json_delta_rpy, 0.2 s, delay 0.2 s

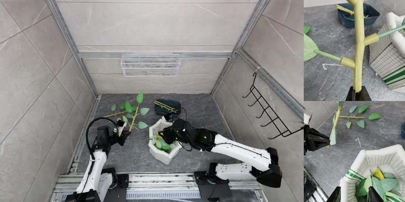R 197 -3 256, 50 60 -62, 59 -76 -27, 37. L 252 210 149, 58 -66 -47, -66 -72 21, 9. Camera -127 77 902, 65 -3 -76, -4 -100 1

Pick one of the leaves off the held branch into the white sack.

{"right": {"position": {"x": 6.2, "y": 15.6, "z": 1.9}, "rotation": {"roll": 5.7, "pitch": 0.5, "yaw": -3.1}, "grip": 0.41}, "left": {"grip": 0.00}}
